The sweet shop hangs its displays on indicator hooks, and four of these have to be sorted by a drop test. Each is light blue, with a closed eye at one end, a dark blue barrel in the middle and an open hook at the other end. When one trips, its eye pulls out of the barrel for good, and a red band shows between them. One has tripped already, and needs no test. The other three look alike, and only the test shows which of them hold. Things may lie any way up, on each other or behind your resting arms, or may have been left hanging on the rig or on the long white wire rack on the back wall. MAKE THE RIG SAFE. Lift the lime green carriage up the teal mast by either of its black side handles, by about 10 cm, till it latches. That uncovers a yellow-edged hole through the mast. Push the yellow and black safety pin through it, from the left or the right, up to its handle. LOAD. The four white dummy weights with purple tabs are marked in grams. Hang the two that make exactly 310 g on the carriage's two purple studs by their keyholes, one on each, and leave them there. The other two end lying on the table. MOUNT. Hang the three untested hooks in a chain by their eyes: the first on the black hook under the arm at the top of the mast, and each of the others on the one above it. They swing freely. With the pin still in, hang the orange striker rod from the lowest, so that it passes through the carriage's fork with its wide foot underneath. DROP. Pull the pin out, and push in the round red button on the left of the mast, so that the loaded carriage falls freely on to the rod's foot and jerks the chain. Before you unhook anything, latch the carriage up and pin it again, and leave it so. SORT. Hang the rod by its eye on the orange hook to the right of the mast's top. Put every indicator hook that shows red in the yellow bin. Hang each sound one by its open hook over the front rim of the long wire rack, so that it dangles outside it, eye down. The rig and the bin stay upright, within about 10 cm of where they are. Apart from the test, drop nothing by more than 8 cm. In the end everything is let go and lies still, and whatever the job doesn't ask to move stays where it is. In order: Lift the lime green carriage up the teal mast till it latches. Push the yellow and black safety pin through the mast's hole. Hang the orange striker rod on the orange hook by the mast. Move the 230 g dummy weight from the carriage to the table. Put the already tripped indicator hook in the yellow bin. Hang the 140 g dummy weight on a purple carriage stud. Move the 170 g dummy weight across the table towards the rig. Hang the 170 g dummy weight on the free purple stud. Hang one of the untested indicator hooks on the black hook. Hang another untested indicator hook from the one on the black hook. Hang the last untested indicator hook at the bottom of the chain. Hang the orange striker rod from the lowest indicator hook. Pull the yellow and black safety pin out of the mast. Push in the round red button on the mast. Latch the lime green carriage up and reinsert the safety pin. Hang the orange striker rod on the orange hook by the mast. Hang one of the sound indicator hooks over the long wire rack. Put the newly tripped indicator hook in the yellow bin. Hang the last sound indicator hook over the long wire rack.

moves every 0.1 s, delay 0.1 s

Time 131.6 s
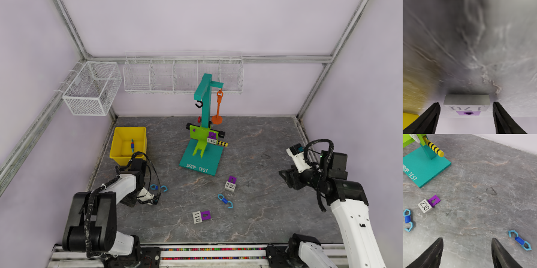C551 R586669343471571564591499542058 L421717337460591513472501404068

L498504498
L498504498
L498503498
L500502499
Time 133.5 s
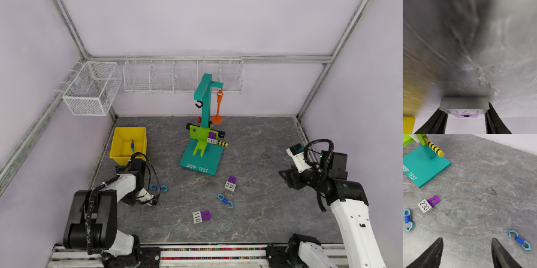C551 R586669343471571564591499542058 L420718336459591510473498404046

L519467486496496494490
L530456491500493491490
L552453502506491484490
L567457506508488478490
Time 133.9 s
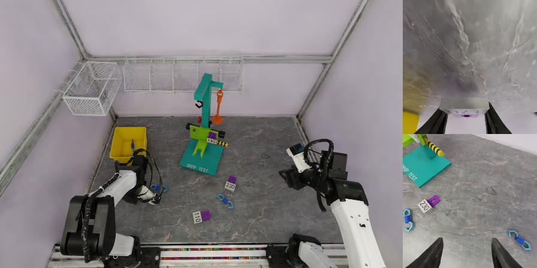C551 R586669343471571564591499542058 L430709335469595508474499403046

L576463508508486474490
L578466510508485472490
L579466516508484472490
L580466521509483471490
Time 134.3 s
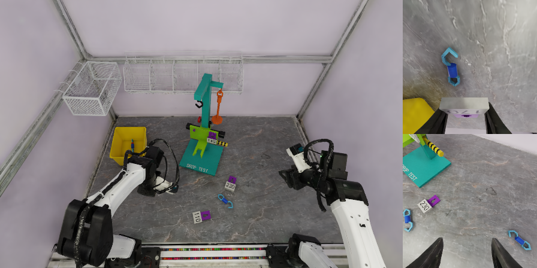C551 R586669343471571564591499542058 L451700338491599512481511402046

L582467526510483470490
L584468529510483469490
L585468535511483467490
L588466540513482465490
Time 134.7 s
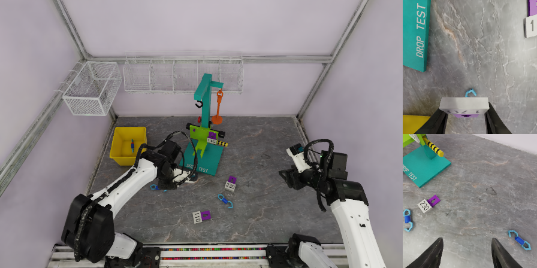C551 R586669343471571564591499542058 L479693343518597518499519402046

L589465545514482464490
L591463548515482463490
L592462552516483461490
L592460555517483460490
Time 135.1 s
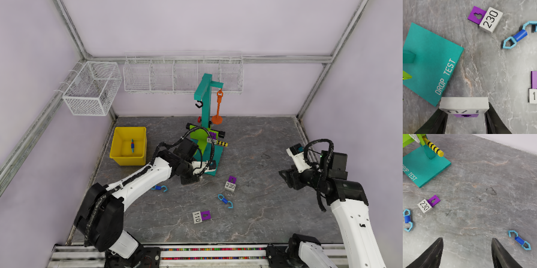C551 R586669343471571564591499542058 L500691350538589526516522404046

L590460557517483459490
L590458559517483458490
L588459561517483457490
L585459561517483457490
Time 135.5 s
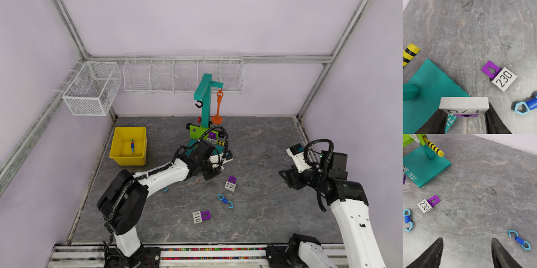C551 R586669343471571564591499542058 L524694361556574537535519408046

L581462563517483457490
L577464564517483458490
L572469564516484460490
L567472563515484461490
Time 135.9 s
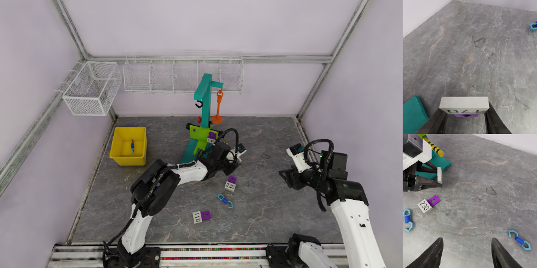C551 R586669343471571564591499542058 L550703376569554549553509415046

L558474558514486464490
L550475553514488467490
L536476541513490474490
L524486530510492481490
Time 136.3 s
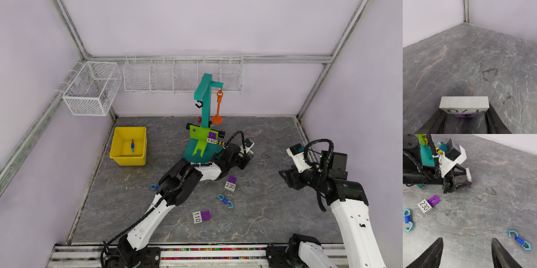C551 R586669343471571564591499542058 L567708391575533558561500421046

L512493516507494488490
L506500509505496492490
L502500505504496495490
L501500504503496496490
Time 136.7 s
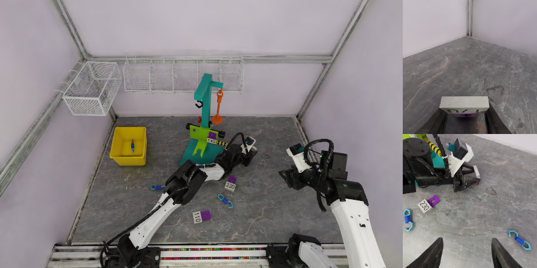C551 R586669343471571564591499542058 L570708394576525560562499422046

L500500503502496497490
L500500503501496498490
L500500503501496498490
L500500503501496498490
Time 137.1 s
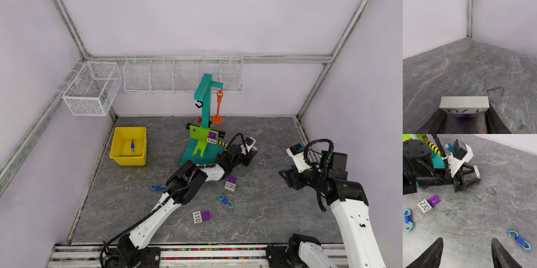C551 R586669343471571564591499542058 L570708395576523561563499422046

L500500503501497498490
L500500503
hold
hold
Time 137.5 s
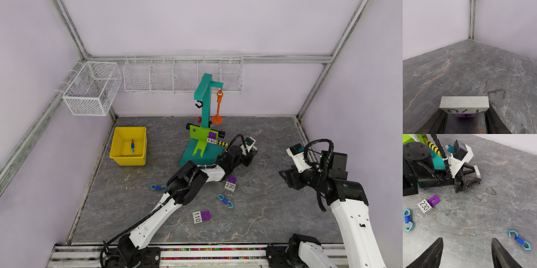C551 R586669343471571564591499542058 L571708395575521563565498424046

hold
hold
L499500501500499500525
L499500501500499500525
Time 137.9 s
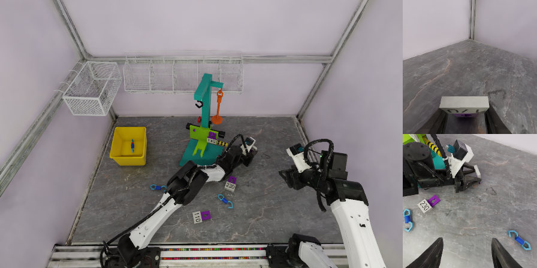C551 R586669343471571564591499542058 L571708395575522563565498424052

L499499500500500500517
L501494500
L501491500
L501491500
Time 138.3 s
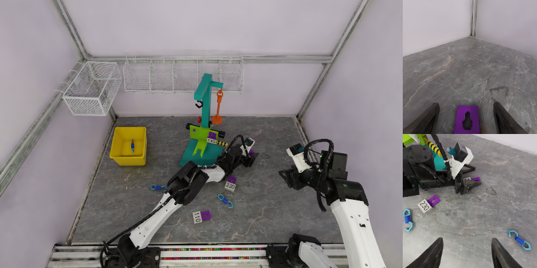C551 R586669343471571564591499542058 L570710395574523563566498425070

L496486496502501498500
L491479492503500498500
L483475487503500498500
L480462485504500496500
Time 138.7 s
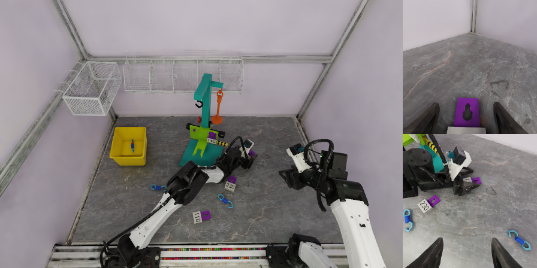C551 R586669343471571564591499542058 L568714393573527563566498425070

L481449484505500495500
L483447483505500496500
L489439484504500497500
L493434485503500498500
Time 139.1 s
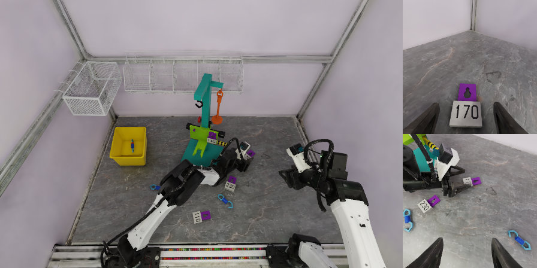C551 R586669343471571564591499542058 L561706387573528563566498425070

L493433490503500497500
L490436492503500498500
L488451495502500498500
L487465497501500499500
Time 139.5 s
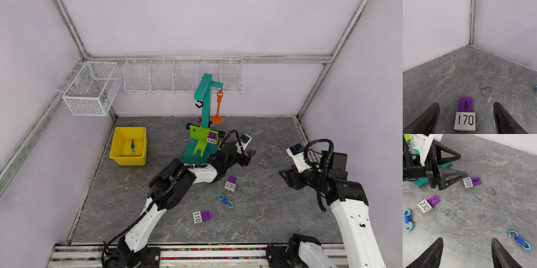C551 R586669343471571564591499542058 L560687385574522563565498424070

L490481497
L492489498
L493491499
L494489499
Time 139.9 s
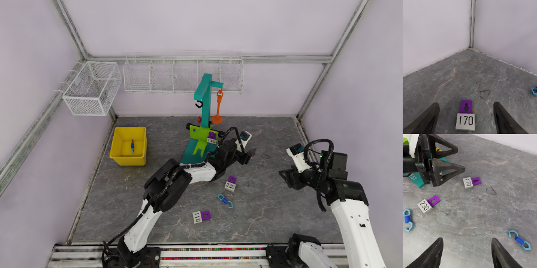C551 R586669343471571564591499542058 L559685384574523563565498424070

L494488499
L494487499
L496487499
L498488500
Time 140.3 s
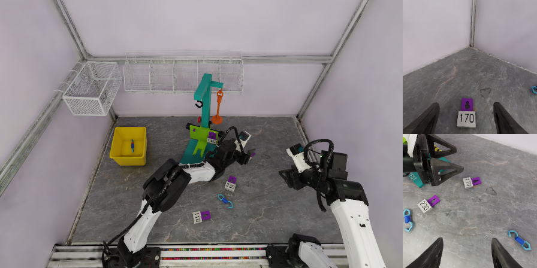C551 R586669343471571564591499542058 L558684384574523564566498425070

L500494499
hold
L500503499
L500502500
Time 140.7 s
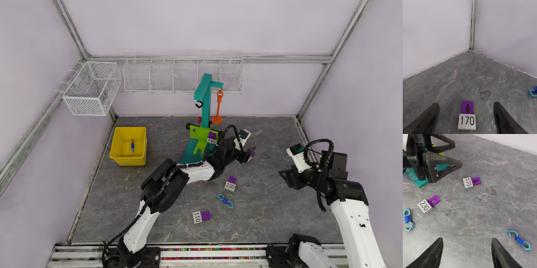C551 R586669343471571564591499542058 L558681384574522563565498424070

hold
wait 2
R502504507497509502510 L490500495499499501500
R503508514494517503510 L479500490497497503500
R499517525489527506506 L457498480495496505500
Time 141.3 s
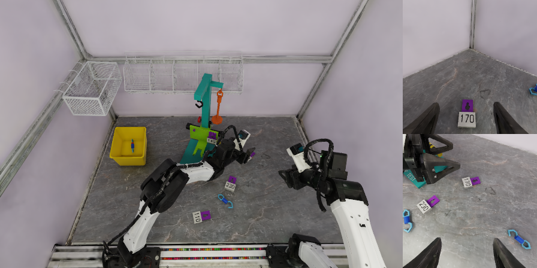C551 R586669344473571565593500538067 L555684382574525563565498424070

R495524533485533507500 L443491475494494506500
R491532539480538508500 L429489471492493507500
R489534541478540508500 L424491470491493508500
R487534540477541507500 L421499468489493509500
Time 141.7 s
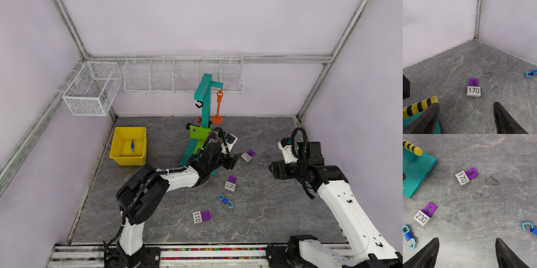C551 R580680354484584551599512512067 L534679373568533565570497428070

R484532538477541507500 L420508466487493510500
R484534534475540506500 L420513465486494511500
R484539528473539505500 L421515464485495512500
R485541523471539504500 L422515464485497512500
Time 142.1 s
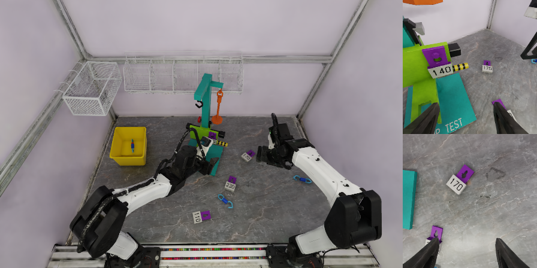C551 R573688367492592537596517479067 L510676364560542568576496435070

R485541519470538504500 L422517463484498513500
R488541516471535503500 L424518462484500513500
R489540511472533503500 L425520460483501513500
R492536505476527502500 L427518460483502512500
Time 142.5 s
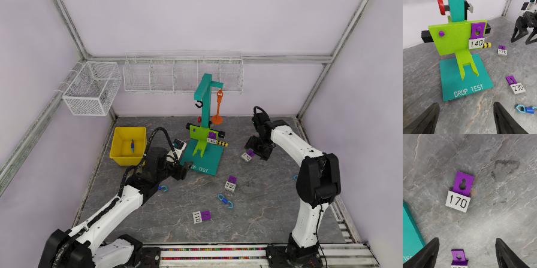C551 R567701382495599515580513441067 L479673356549554569582497443070

R494533501478523502500 L430516459484502511500
R498526497483516501500 L434511463485502510500
R500522497487511500500 L439502467488502508500
R502516492489507499500 L449495476491502506500
